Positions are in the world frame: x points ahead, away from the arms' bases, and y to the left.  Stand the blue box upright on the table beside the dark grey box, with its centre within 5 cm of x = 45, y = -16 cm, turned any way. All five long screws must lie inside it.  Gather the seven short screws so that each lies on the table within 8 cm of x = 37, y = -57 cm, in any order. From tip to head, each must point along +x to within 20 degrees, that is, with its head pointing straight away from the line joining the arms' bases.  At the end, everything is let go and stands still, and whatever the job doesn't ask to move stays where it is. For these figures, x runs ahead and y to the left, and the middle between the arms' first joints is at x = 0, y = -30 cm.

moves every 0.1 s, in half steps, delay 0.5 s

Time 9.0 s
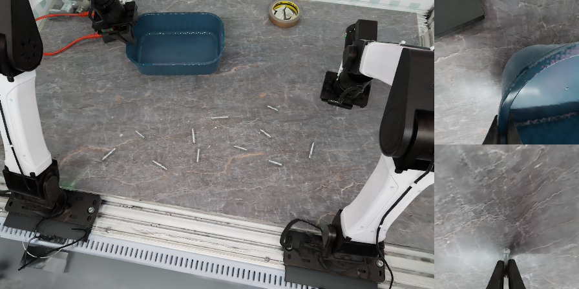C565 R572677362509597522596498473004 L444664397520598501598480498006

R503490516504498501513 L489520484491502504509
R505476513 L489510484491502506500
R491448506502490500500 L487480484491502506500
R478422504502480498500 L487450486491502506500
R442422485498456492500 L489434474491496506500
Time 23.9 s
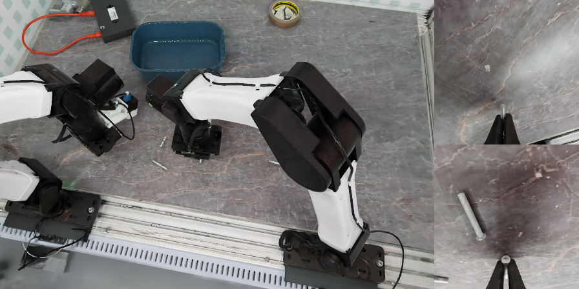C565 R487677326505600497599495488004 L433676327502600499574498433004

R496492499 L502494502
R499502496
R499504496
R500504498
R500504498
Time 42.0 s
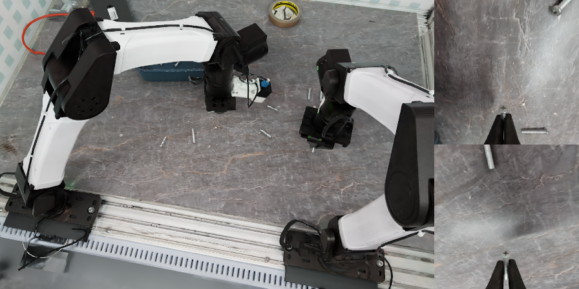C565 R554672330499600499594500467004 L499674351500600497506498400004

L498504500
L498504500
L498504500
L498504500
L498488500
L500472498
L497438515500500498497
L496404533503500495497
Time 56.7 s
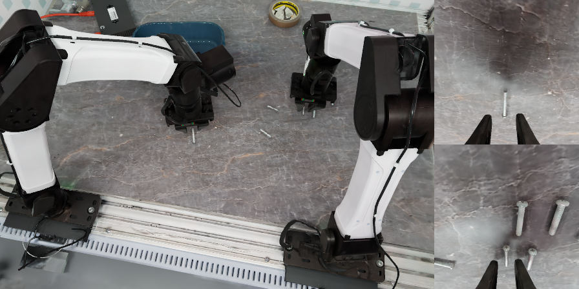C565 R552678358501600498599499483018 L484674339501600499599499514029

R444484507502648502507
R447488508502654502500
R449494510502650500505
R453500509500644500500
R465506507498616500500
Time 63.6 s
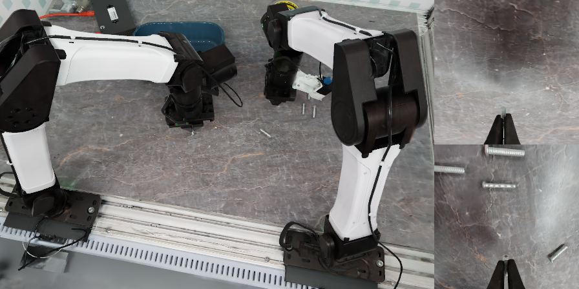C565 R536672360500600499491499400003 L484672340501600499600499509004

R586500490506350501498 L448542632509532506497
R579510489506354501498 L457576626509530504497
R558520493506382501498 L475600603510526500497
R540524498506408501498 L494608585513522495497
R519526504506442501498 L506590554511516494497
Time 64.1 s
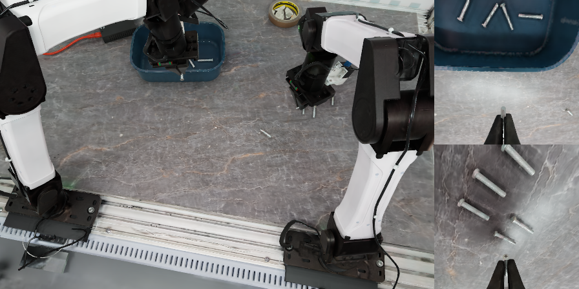C565 R552673358500600496554497416003 L478653368510599509599490502004

R507530507506464499498 L512576532509510494497
R501530504504482499498 L513550524507506495497
R500530500502490500498 L510532520507502495497
R500524500500496500517 L508522519506500497517
R500518498500498500517 L504520511504500497517
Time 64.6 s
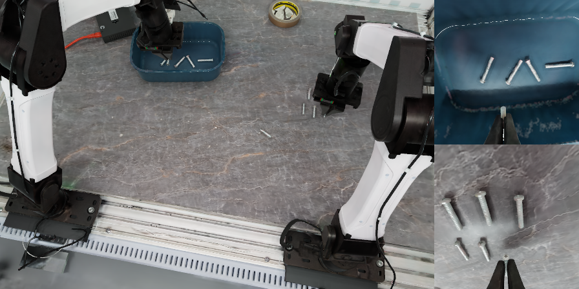C565 R565676354499600496596499471003 L468668387508599510599493489004

R500500498500498500513 L502504508502500498513
R500484498 L501492506
R480464492500484500500 L501452506
R461446487502470500500 L502414508
R407450471504428499500 L485382505504502497505
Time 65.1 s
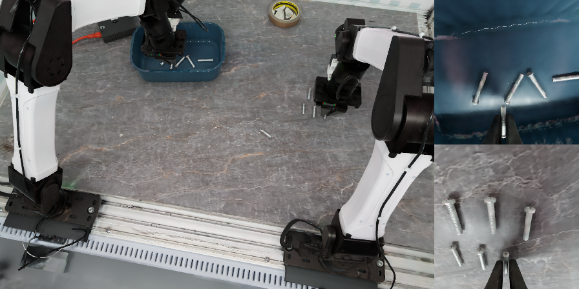C565 R566678355500600498598500482012 L469674389509599512599492486013

R361460457504392501500 L462370493506502499505
R333484438502366500507 L402394466509508504514
R330500429498356498507 L356418452513512506512
R373508443498386500500 L326460440514516510517
R414506464500416500500 L323486448518520511512
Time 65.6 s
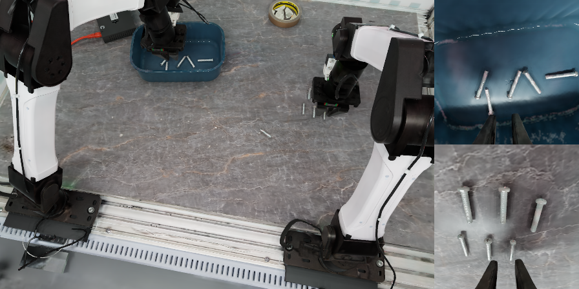C565 R562675353500600498600500491019 L470669390509599512599492485020

R464504482502454502500 L372508472518520509510
R489502494502476502500 L415516492520520506505
R497502496502488502500 L464510515519518503500
R498502498502494502500 L488502521515512501500
L499492525514506499500
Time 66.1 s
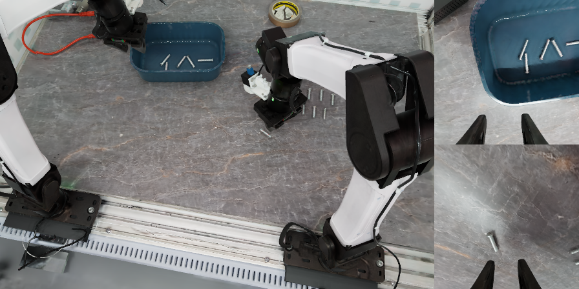C565 R530672342501600498575501566025 L446653380507599514598495482043

L500490522512502500500
L499490518512500498500
L499490516510500498500
R498496500 L499492515510500498500
R498496500 L498494509
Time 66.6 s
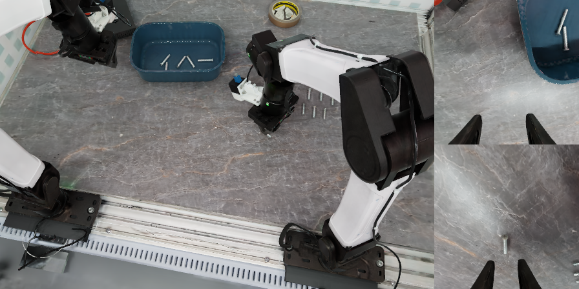C565 R527672341501600498565501576025 L431656374505598517596500473050

L496498503
hold
hold
hold
hold
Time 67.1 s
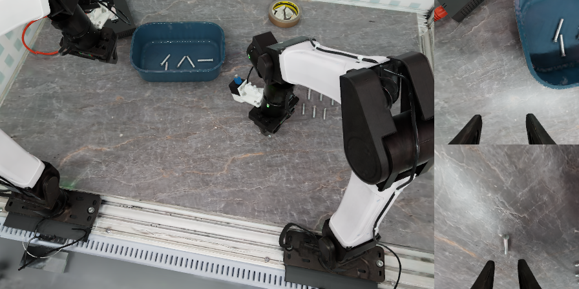C565 R528672340501600498565501576025 L432655377506597521596500472050

hold
R498516500
R496534503
R496544503
R497550505
R499544504
R499536504
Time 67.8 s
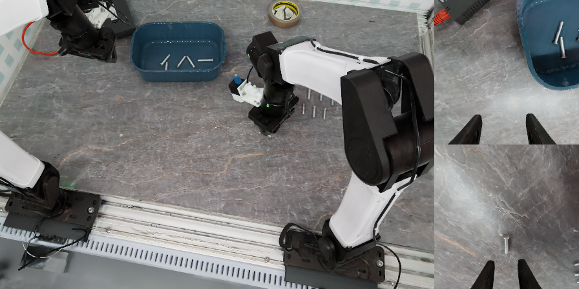C565 R527672340500600498565501576025 L431655377506597523596500472050

R499524504
R500520502
R502518498498502498489
R503518495495502497489
R501516496495502497494
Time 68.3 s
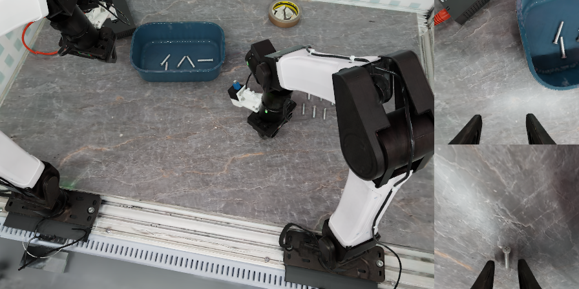C565 R527678340500600499564501577025 L431655377506597523596500472050

R502514498
R500512498
R500506500
R500504502500502500485
R500502502500502500485
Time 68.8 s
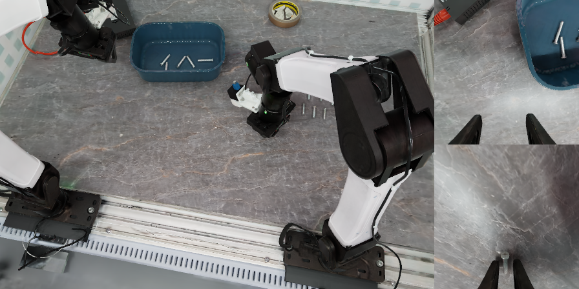C565 R527679340500600500564500577015 L431655377506597523596500472050

R500496500
R500488500
R500464500
R498440502
R498444502
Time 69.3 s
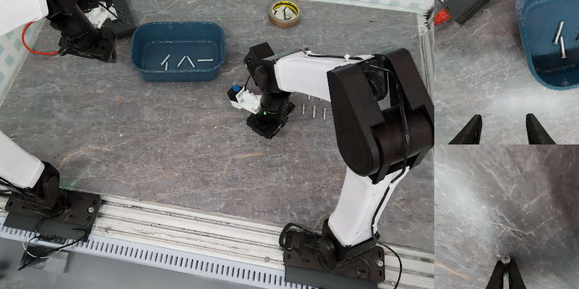C565 R527680340501600499564500577004 L431655377506597523596500472050

R500454502
R502466498
R500470498
R498470502
R499470504
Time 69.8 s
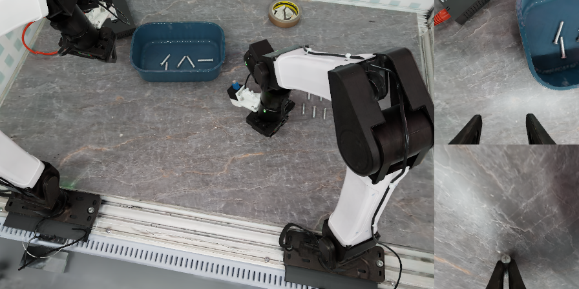C565 R527678341501600498565501576004 L431655377506597523596500472050

R497474507
R499484504
R500494502
hold
hold
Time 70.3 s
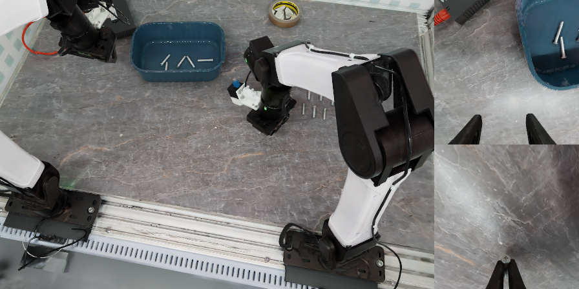C565 R527675340501600497565501576004 L431655377506597523596500472050

hold
hold
R515502505500510500497
R531502510500520500497
R573502521500550500497
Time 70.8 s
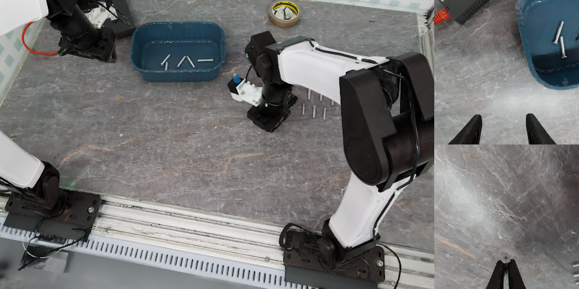C565 R527672341501600499565500576004 L431655377506597523596500472050

R612502530500574500497
R645502535500598500497
R658502539500610500497
R652508538500610500497
R642518538498606500497
R600538524494582503497
R567550512493560503497
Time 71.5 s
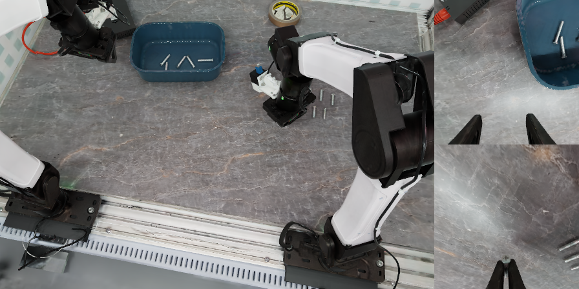C565 R539672345501600499582500557004 L431655377506597523596500472050

R531550504494536503497
R509546504498518500497
R502538508500510500497
R501536504
R499534496496504503516
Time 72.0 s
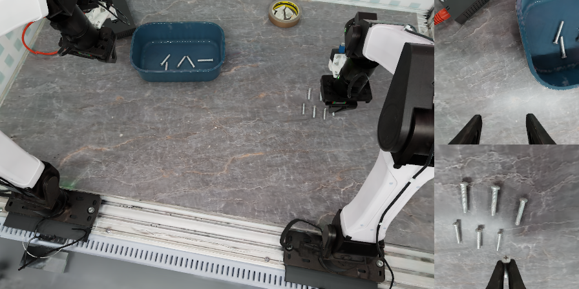C565 R569673353501600500600499494004 L431655377506597523596500472050

R498530492496502503516
R496512480494502503533
R492496471494502501521
R490458461494502501532
R492420459496502501522
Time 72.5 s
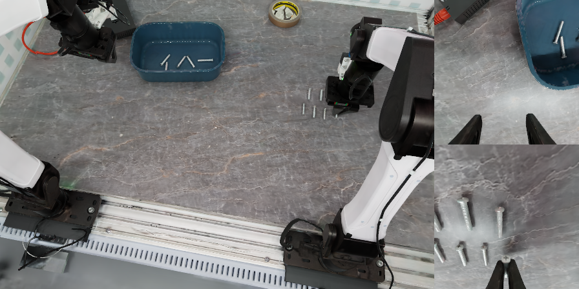C565 R572676354501600500599499483005 L431655377506597523596500472050

R494406467498502502511
R495412476
R497450484
R495482483492500502500
R497502482492500502500
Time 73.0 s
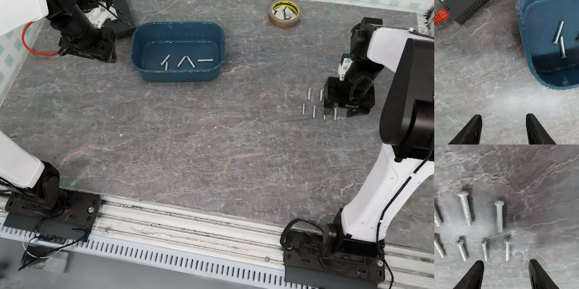C565 R571674352501600500599499483054 L431655377506597523596500472050

R498504488494500501500
R499504494
R499504496
hold
hold
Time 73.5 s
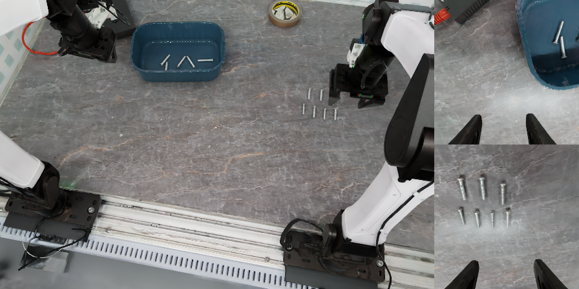C565 R571660350501600501599499483060 L431655377506597523596500472050

hold
hold
hold
hold
hold
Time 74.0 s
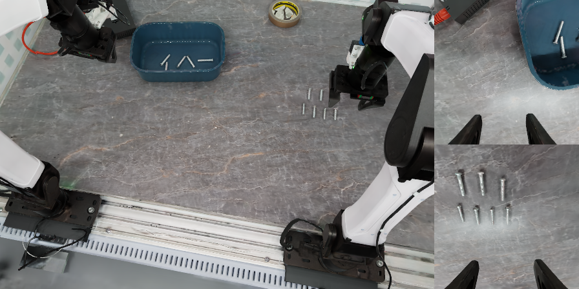C565 R571660349500600499599499483060 L431655377506597523596500472050

hold
hold
hold
hold
hold
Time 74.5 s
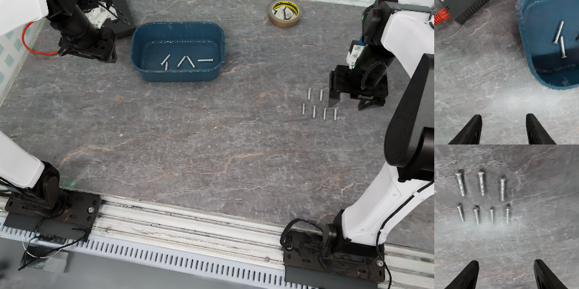C565 R571660349500600499599499483060 L431655377506597523596500472050

hold
hold
hold
hold
hold
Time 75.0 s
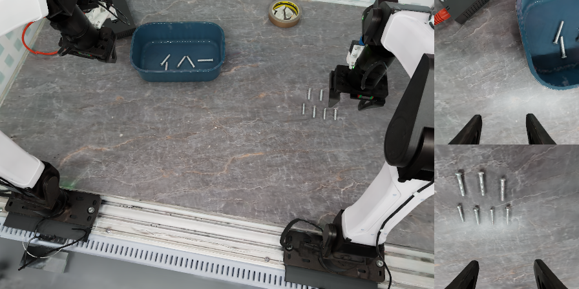C565 R571660349500600499599499483060 L431655377506597523596500472050

done
